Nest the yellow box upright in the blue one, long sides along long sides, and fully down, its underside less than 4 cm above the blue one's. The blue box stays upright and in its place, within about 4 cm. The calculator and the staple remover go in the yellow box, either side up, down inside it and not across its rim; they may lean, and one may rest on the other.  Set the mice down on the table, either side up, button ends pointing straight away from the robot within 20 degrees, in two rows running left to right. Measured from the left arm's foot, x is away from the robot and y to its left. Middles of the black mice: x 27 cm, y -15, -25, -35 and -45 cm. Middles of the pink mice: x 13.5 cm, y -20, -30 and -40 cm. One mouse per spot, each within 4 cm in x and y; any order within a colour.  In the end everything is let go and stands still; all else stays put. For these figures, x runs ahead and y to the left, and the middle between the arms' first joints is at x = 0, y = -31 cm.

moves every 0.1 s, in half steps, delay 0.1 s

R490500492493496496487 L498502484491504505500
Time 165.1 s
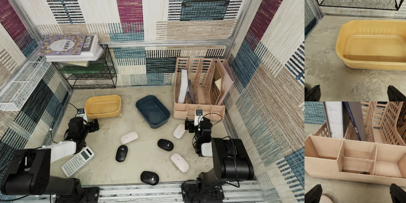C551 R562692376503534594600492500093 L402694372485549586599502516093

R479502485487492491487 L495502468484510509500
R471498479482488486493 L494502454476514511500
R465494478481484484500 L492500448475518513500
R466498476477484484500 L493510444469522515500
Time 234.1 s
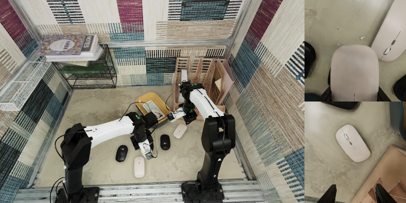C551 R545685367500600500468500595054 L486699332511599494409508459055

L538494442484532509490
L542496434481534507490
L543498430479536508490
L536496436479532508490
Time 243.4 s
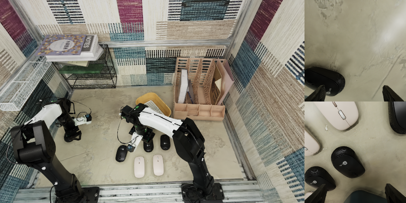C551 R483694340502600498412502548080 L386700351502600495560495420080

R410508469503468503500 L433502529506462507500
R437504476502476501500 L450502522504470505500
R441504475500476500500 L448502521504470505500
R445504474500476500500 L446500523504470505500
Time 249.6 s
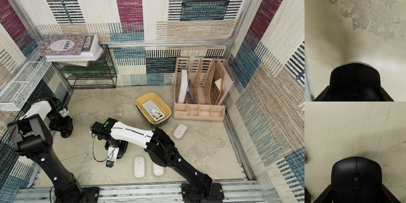C551 R452703329500600500401500517060 L368703360500600499599500516060

R506474498 L500484500
R504474499 L499484502
R500474500 L498484507
R496474501 L496484507
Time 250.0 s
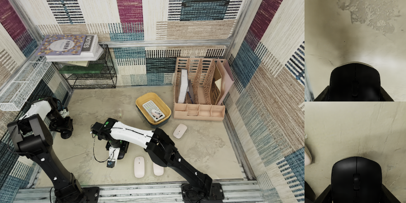C551 R453703328503600499401503517060 L369702359501600497599499516060

R494476502 L496486507
R496482501 L497490505
R498490501 L499494502
R498496501
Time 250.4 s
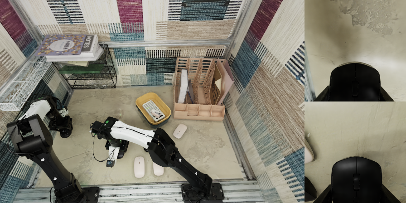C551 R453700328501600499401501517060 L369701360501600498599500516060

hold
R498504501
R498504501
R498504501
hold
R498504501
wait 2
R500504500
R500504500499546498490
R500504500499592498490
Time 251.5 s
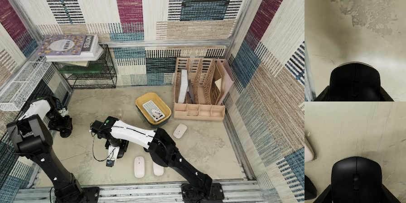C551 R453700328500600500402500518060 L369700360500600498599500516060

R500504500499630498490
R504510499497652497490
R505512496497662497490
R506512498497668497490
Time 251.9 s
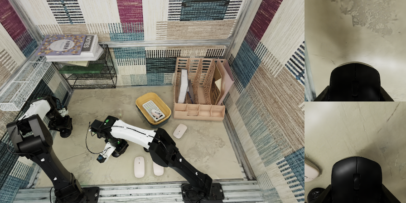C551 R452699329499600500426499567060 L369700360500600498599500516060

R505514496497670497490
R505514496497670497490
R504512499497672497490
R504512499497672497490
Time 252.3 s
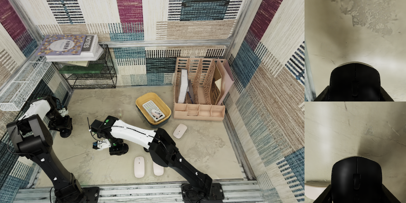C551 R452699329499600501486499599060 L369700360500600498599500516060

R503512497497672497490
R502514499498672499490
R515514517499642498490
R529514531499612498490
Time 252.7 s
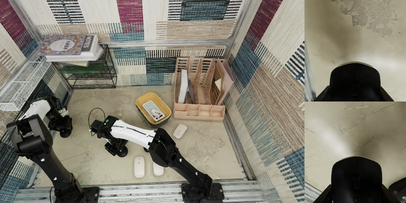C551 R452698329501600500568500574060 L369700360500600498599500516060

R541514543499586498490
R546504554502574499490
R541492557505568505490
R536486554506562507490
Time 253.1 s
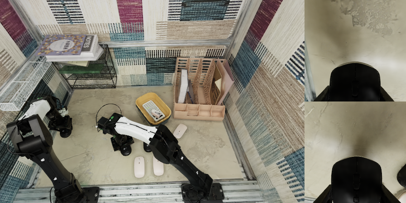C551 R460702335504600497592497538060 L369700360500600498599500516060

R535510551505558505490
R532536547505556505490
R521560532503540503490
R507570519505526503490
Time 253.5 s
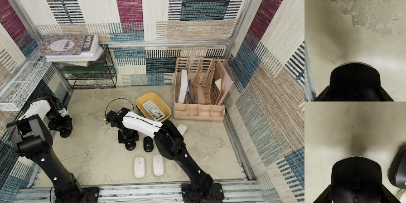C551 R467704342503600497599497511060 L369700360500600498599500516060

R491556513506512507490
R486546508506506507490
R487532506505504505490
R491524505505504503490
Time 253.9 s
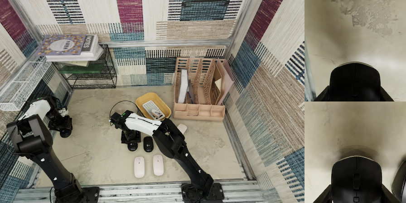C551 R468711344502600497600498505060 L369700360500600498599500516060

R496518501502504499518
R499518498501504498518
R501518498501504498516
R501518498
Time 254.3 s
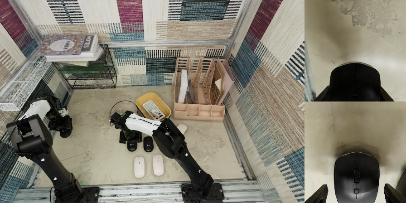C551 R467712345500600498600500504077 L369700360500600498599500516060

R503518497
R501514498
R502474499
R502438499
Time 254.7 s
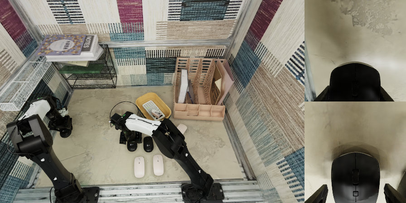C551 R467713344500600498600500503077 L369700360500600498599500516060

R524404510503506497500
R548382516505512496500
R579396518504518493500
R593406522507522494500
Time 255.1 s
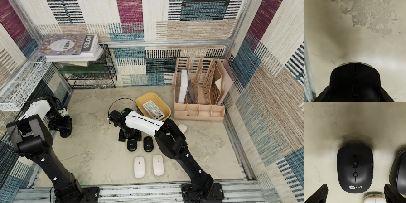C551 R468704345501600499600499501077 L369700360500600498599500516060

R599426527509524493500
R601444522508524492500
R597452521509522493500
R595452522509522493500
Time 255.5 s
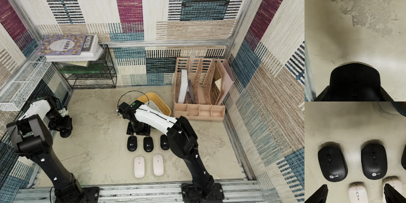C551 R482694349504600502599497488077 L369700360500600498599500516060

R594448526511524495500
R593446528513524496500
R594448524511522495500
R598452523511522495500
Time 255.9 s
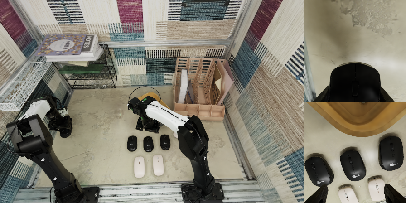C551 R495689352506600505597495476077 L369700360500600498599500516060

R598458523511524495500
R597464519511522495500
R595474522511522495500
R596480523513522496500
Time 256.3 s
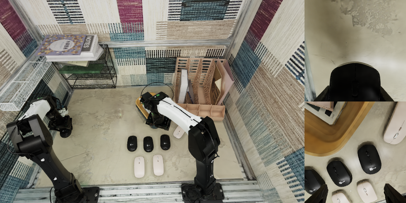C551 R509684356509599508593495464077 L369700360500600498599500516060

R583486523513520496500
R580494526514518498500
R579500530516518498500
R570502527516514498500
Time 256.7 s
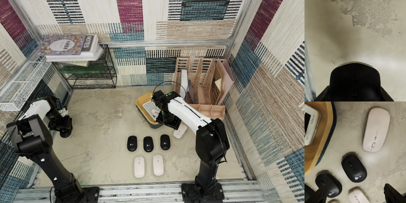C551 R523685358512599509588494452077 L369700360500600498599500516060

R568514527516514498500
R557522528516510500500
R553528527516510500500
R540518526515506500500
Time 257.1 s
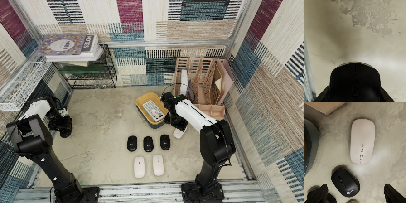C551 R533691359514598510582494444077 L369700360500600498599500516060

R530512527515502500500
R521508525515500500500
R520508521513500501500
R519506518512500499500
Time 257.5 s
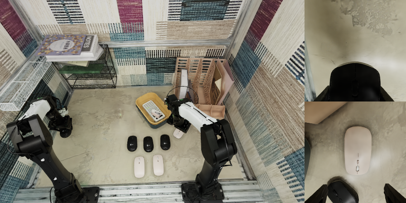C551 R537696361514598512581495441077 L369700360500600498599500516060

R517502518510500499500
R517502516510500499500
R516500514510500499500
R518504512508500498500
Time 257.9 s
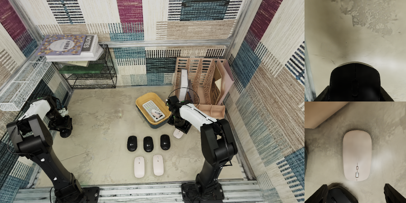C551 R539699362514598514580497440077 L369700360500600498599500516060

R518502512508500498500
R514496513508500498500
R513492511508500498500
R511490509506498498500
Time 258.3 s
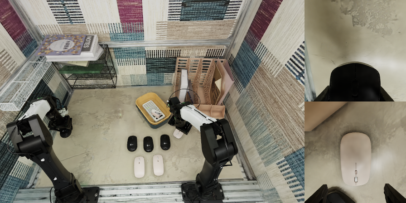C551 R540701362514598515579498439077 L369700360500600498599500516060

R510490508
R510488508
R510488508
R510490506
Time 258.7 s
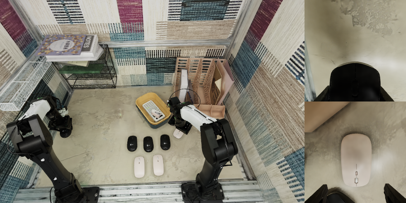C551 R540701363514598515579498439077 L369700360500600498599500516060

R505490505
R503492503
R501496502
hold
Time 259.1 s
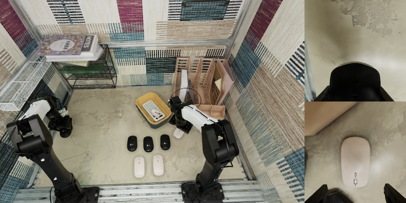C551 R541700363515597517580499440077 L369700360500600498599500516060

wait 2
R501526502 L529502494
R500552506 L558502486500502500490
R500558506 L564502483
R500568506 L576502481500504500490
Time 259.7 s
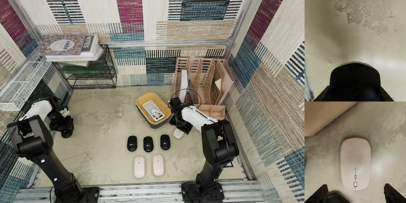C551 R541702363514597518580499440077 L373700359500600498599500515060

R498572507 L576504481
R497566505 L567510480
R497550505 L573510480499498498490
R496532507 L574510482
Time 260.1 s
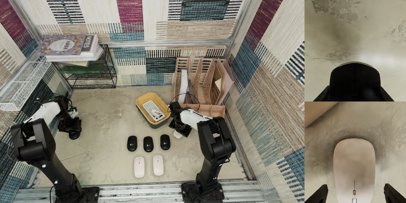C551 R541710363515597517580499440077 L384699356500600498599500511060

R498520507 L562510483500498500490
R498520501 L567508481
R499520496 L570510483
R501520496495502497500 L555512483498496501490
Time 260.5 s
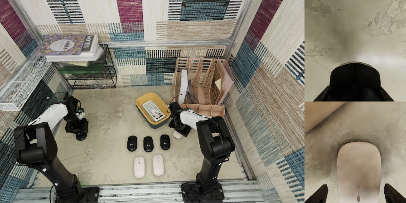C551 R541712365514597520580501440077 L396699354500600499600500509060

R502520493493502498500 L559510482
R500516494 L563510481498496501490
R499506496 L576510473
L584510473498498501490
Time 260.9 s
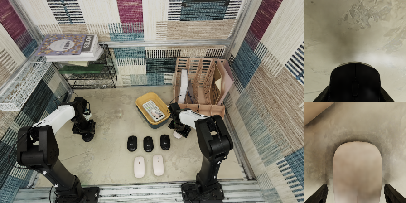C551 R541714364515597517580499440077 L407699352500600499600500508060

R499496498500502500460 L582510473498498501490
R500496500500502500460 L576510475
R500496500500500500460 L574512475498494501490
R500498500500500500460 L576512475498494501490
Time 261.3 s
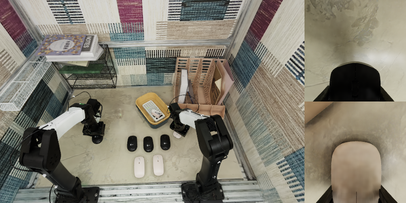C551 R541714364515597517579498439055 L421699349500600499600500504060

R500496500500500500460 L576512475498496501490
R500498500500500500460 L576512475
L570532477499494502490
L565550480499494502490
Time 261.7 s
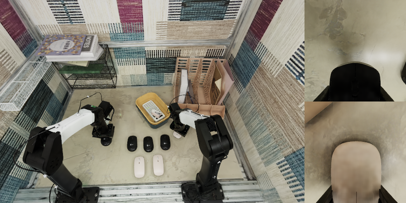C551 R541714364515597517579498439055 L435699346500600500600500501060

L544554486497494503490
L518574491493492504490
L500586494493492506490
R500474500 L496582495495494505490
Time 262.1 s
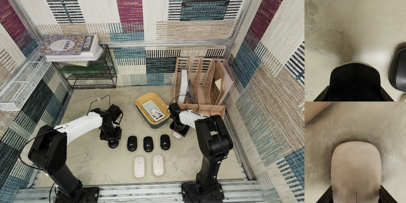C551 R541714364515597517579498439055 L443704344501600501600499501060

R500452500 L495572495495496504490
R499422504 L496548499
R498400507 L496534499
R498410507507500502490 L494530493
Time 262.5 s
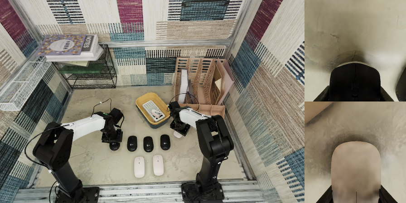C551 R541709364516598515579496439055 L443711345501600501600499502060

R499442498 L493528489495498505517
R504474491 L490528486493498506517
R502488493 L490524486493498506516
R501488498 L492516492
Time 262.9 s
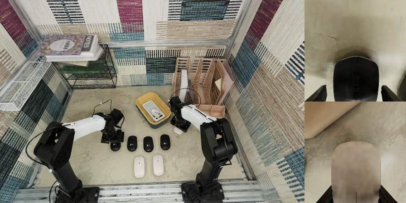C551 R541702364515597516579498439055 L443713344500600500600500503076

R499488504 L497508497
R499488504
R497488505
R497488505
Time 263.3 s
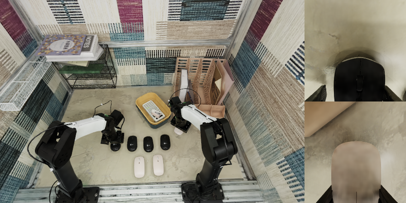C551 R542701364516598516579497439055 L442714344499600499600501504077

R499490504
R499494504
R499496504 L498470501
L498440501
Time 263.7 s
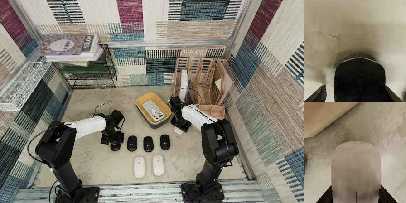C551 R541700364515597517579498439055 L442714344499600499600501504077

L499434502
L485422523503492497500
L468418536505486496500
L465426539503484497500
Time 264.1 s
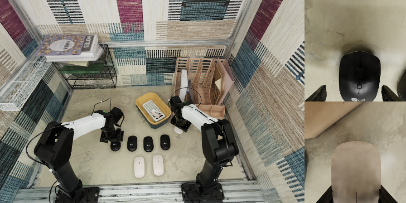C551 R541700364515597517579499439055 L441708345498600498600502505077

L458438543503482497500
L459452538501482498500
L460462536501484498500
L473474524499490498500
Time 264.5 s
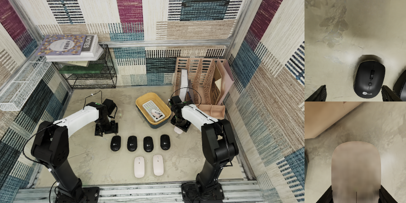C551 R541700364515597518579499439055 L434701353499600500599501517077

L481482520498492499500
L484484519498494499500
L484482523499492498500
L484482523501492498500
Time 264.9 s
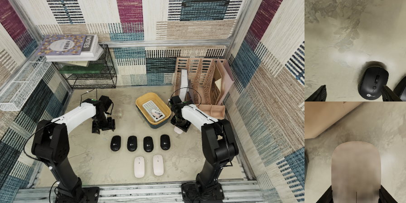C551 R541700364515597518579499439055 L430699356498600499597502523077

L486482518501494498500
L490484517499494498500
L490484517
L490484517499494498500
